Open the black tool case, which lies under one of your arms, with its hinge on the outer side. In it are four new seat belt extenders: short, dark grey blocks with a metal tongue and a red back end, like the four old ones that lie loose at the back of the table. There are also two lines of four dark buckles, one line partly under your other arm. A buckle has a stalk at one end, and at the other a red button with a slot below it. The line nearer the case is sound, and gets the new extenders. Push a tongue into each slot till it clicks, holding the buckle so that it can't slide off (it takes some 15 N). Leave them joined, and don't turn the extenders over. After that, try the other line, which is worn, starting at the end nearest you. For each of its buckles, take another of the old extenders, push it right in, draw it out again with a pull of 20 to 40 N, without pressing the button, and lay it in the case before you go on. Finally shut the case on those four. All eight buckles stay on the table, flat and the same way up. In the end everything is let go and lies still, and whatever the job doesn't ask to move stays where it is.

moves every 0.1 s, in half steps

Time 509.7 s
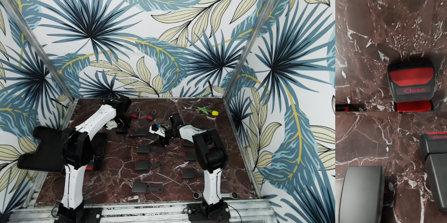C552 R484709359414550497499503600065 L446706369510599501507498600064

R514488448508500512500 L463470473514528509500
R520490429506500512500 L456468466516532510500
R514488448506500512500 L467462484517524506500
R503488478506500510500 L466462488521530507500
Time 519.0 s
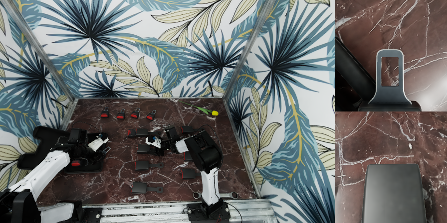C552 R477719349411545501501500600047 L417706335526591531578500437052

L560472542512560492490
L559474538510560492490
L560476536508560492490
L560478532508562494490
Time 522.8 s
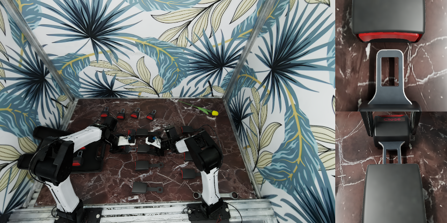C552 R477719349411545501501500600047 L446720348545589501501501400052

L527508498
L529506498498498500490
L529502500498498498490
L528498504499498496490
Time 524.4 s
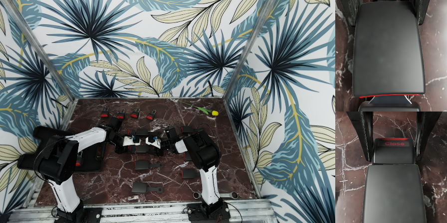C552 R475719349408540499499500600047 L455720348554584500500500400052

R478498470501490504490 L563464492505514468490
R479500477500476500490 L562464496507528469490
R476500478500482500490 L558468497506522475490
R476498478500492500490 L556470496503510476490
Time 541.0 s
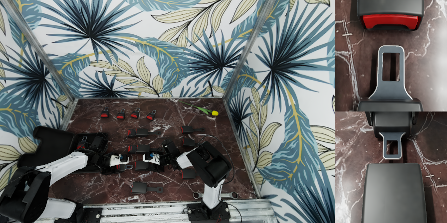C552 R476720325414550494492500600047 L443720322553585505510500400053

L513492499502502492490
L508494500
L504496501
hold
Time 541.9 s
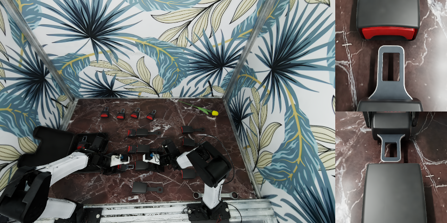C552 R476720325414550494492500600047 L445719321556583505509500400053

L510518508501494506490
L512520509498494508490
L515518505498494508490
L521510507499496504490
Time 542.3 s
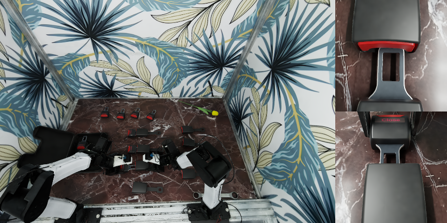C552 R476720325414550494492500600047 L448720321555583506510500401053

L523502509
L523500507500500500490
R496500499 L523496509501502496490
R495498497500498500490 L522492511502504492490
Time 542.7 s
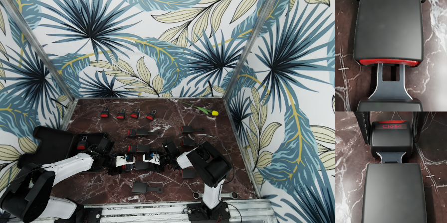C552 R476720325414550493492500600047 L451720322555583506511500401053

R493496496502496502490 L530484513505506487490
R487496493502494502490 L540474513506510481490
R483492492501494504490 L549466517509512477490
R477490491503494505490 L561458520510512472490
R478492481501494504490 L564454514511512470490
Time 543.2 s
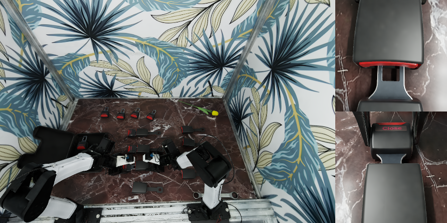C552 R476720325413550493492500600047 L452720322556583506511500401053

R478494468499496504490 L568450509511510468490
R480494481503488505490 L562454516513520468490
R481494494503478505490 L552458522514528472490
R485492493501490504490 L542462522512514476490
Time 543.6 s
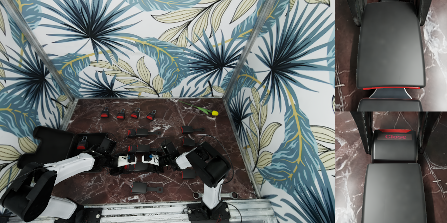C552 R475720324413549491490500599047 L454720321559581505508500400053

R485492484499502504490 L544460516510502476490
R487494487502494502490 L544460516512510476490
R487496493503480503490 L543462520515524477490
R485492495502486502490 L538464521515518481490
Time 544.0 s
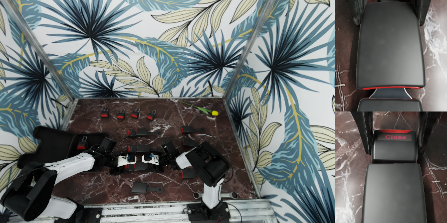C552 R475720324413549490489500599047 L454720322559581504508500400053

R484490496502498502490 L538466521510508482490
R494496499502506500490 L515482516506498493490
R503502503501508496490 L492498510501494504490
R503502503501506496490 L492500510503496507490
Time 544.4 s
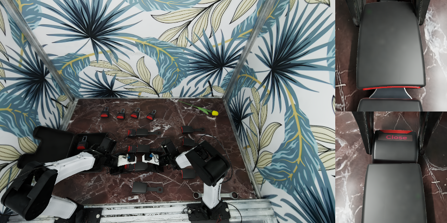C552 R475720324413548491489500599047 L454720322559581504508499400053

R511506507499508494490 L485510505499494512490
R520512511496512489490 L477520501498490520490
R521512509498510489490 L479518501498492520490
R518512504496508491490 L481518504498492518490
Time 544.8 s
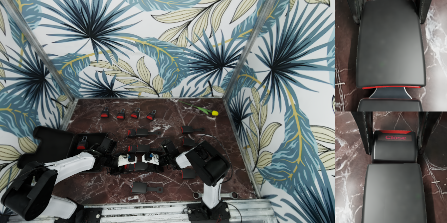C552 R475720324413548491489500599047 L454720321558582504510498400053

R512506501497506493490 L492510506502496511490
R506504499499504496490 L504502509505500507490
R504502499 L512498511505500503490
R502500498501502496490 L517494514506502499490
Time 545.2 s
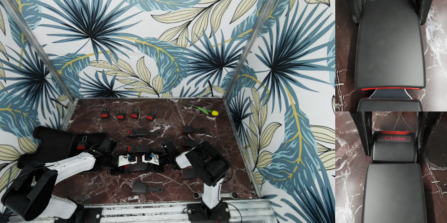C552 R475720324413548491489500599047 L454720321557582504511498401053

R500498500 L523492515507504497490
L523490515509504496490
L523490517509504496490
L523490517509504496490
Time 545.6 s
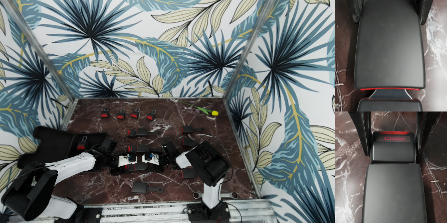C552 R475720324413549491490500599047 L455720321557582505511498401053

R503500503 L517494516507504497490
R505500505 L511496515506502501490
R507500506500504498490 L505500513505502503490
R509502506 L501504513505500505490
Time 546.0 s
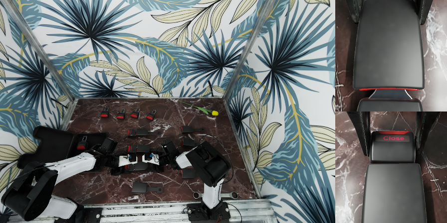C552 R476720324413549491490500600047 L455720321557582505511498401053

R507500506 L501502513503500505490
R505500503 L501502513503500505490
R505502503 L501502513503500505490
R503502503 L501502513505500505490
R503502503 L501502513503500505490
R503500503 L502502511503500505490
R504500501 L500502510
L498502508
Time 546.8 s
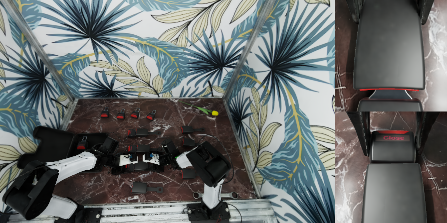C552 R476720324413550492491500600047 L455720322555583505511499401053

L499502506
L497502505
L497502505
L497502503
L497502503
L497502503
hold
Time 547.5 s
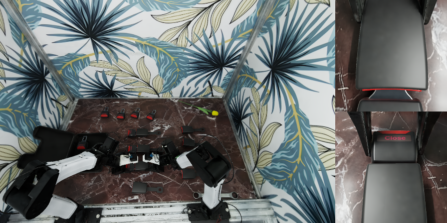C552 R476720325414550493491500600047 L455720323555583506511500401053

hold
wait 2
R500502498500500500520 L498502500500500500514
R500502498500500500520 L498502500500500500512
R500502498500500500518 L498502500500500500511
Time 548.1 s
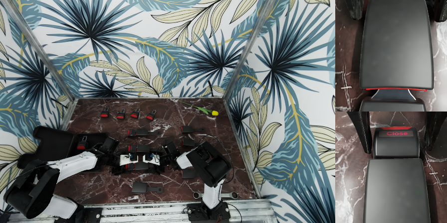C552 R477721324414551493492500600065 L455721323554584507511501401064

R496494501 L501498494
R493492503 L502496492
R493492503 L502498492
R507458504 L494464492
R521426507 L488430491
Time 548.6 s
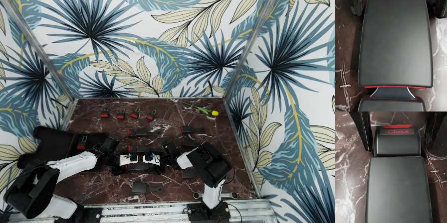C552 R478719324414551493493501600065 L454720323554584506511500401064

R530412476502502502500 L475404494498498498500
R533416444499504504500 L467394501501494496500
R528460410494506501500 L456428494497486497500
R525500397487510495500 L452458487490480498500
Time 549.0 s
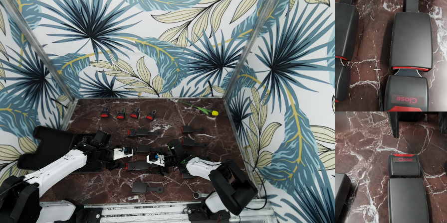C552 R482705316412548497495496600065 L449705326554583513517505402064

R518518404487514493500 L451476489490476498500
R509510443493514496500 L467484491493480496500
R504500454498518502500 L466486494495478495500
R504496454500520502500 L460490497495476495500
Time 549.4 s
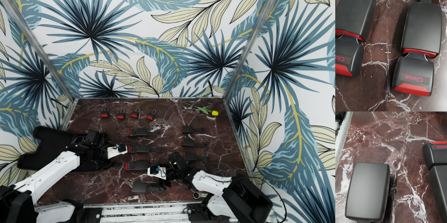C552 R485708303414551498498500600065 L443702327553583519528504404064

R507498432500518502500 L449492501495470495500
R504494454502518502500 L464494498495478495500
R502496490500518502500 L461496499497472495500
R501500515498516500500 L452498504497464495500
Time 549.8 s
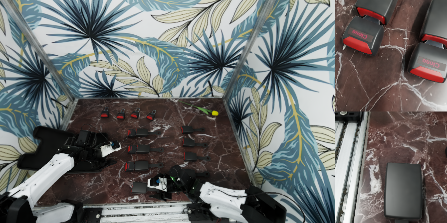C552 R486707293413550501501499600065 L435701329550582526542503409064

R500502516498512500500 L434498510499454494500
R499502512500508500500 L426496518501450494500
R498500510500506502500 L423498524503448495500
R498500508 L423500524503448497500
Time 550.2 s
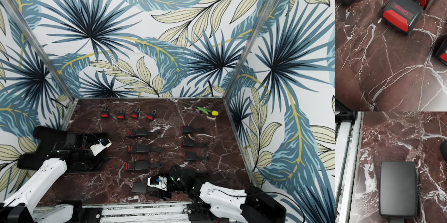C552 R486707294414551503504500600065 L423701332544581538563502423064

R499500506 L422500526503448497500
R499498504 L422498528505448497500
R499498504 L420498529505448497500
L420498527505448497500
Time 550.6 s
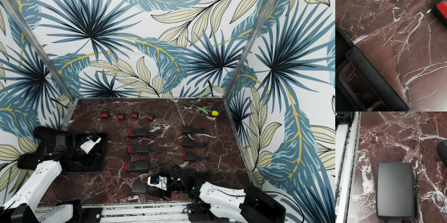C552 R486707295413550505505500600065 L411701336534580549582501442064

L420498527507448497500
L420500527507448497500
L422502528505446497500
L424504528505446497500
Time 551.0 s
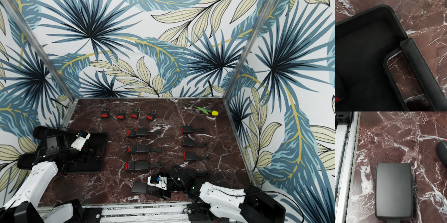C552 R486707295413550505505500600065 L399701339521579558594501465064

L424514528505448497500
L425522524504452499500
L432522522504460499500
L451514518504470501500
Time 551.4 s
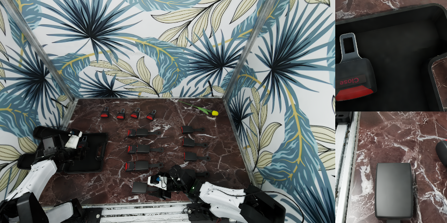C552 R486707295413550505505500600065 L389704342509579561599499485064

L457510517506476501500
L464512514506478501500
L465516511504478501500
L470516508502480500500
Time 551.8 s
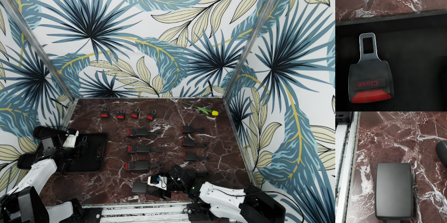C552 R486707295413550505505500600065 L385706344504578563600499494064

L472510508504482501500
L472510508504484501500
L474512506504484501500
L474512506502484500500
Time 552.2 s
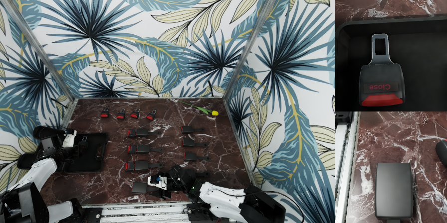C552 R486707295413550505505500600065 L382708345501577563600499500064

L479510503502486500500
L483506502502490502500
L487502501503492503500
L490504500502494502500
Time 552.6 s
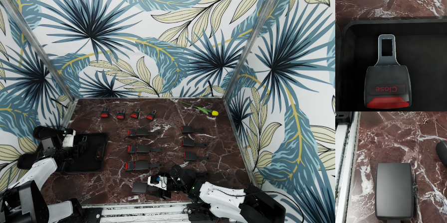C552 R486707295413550505505500600065 L381708346499577564600499503064

L492504500
L492504500
L494504499
L496502499
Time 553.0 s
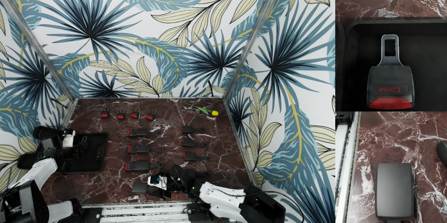C552 R486707295413550505505500600065 L380709346497577564600500505064

L496502499
hold
hold
hold
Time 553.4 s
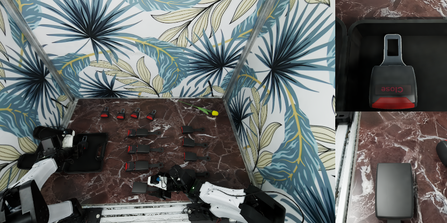C552 R486707295413550505505500600065 L380709346496577564600500506064

hold
R479512503502502500500 L501508513
R459524507502502502500 L503516525502498500500
R460516512505504505500 L503512525
R458508515506504510500 L502512529
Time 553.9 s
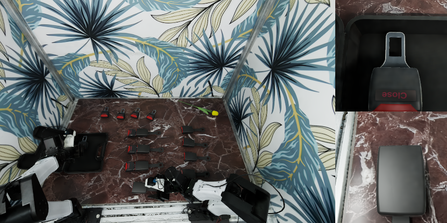C552 R484715294417555502504503600065 L379712347496578563600499507064

R454486521512506519500 L503512531505500503500
R453494518509504516500 L503520531
R458496515507504514500 L504518528
R462486516509504514500 L503512525506502501500
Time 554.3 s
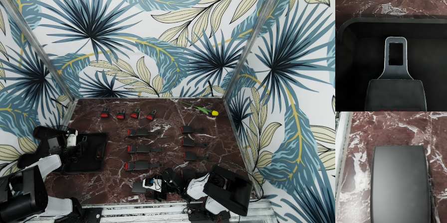C552 R480720294416555502504503600065 L379716350495578563600500508064

R462480516509504514500 L503506521506502501500
R464480516510504512500 L504506517
R464484514508504512500 L505508515
R466488513506504510500 L505512513
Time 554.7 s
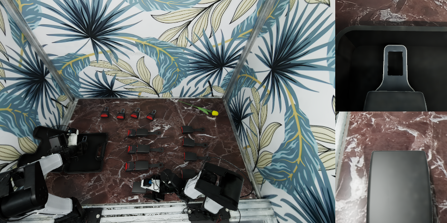C552 R478721295416554503504502600065 L379718353496576564600499507064

R468490513504504509500 L506514512
R472484514504504509500 L505512507
R477482513504504509500 L501508504
R481484510505504507500 L500506500
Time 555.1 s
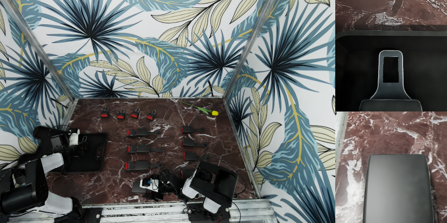C552 R477722295415553503504502600065 L380718354497576565600499506064

R481484510505504507500 L500506498
R482484508505504507500 L500506498
R484484509505504507500 L500506498
R486486509503504505500 L500506498
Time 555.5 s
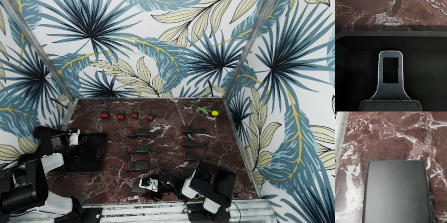C552 R475721295414551504505501600065 L380719354497576565600499506064

R490490508 L500506498
R495496505 L498504498
L498504498
L499504496
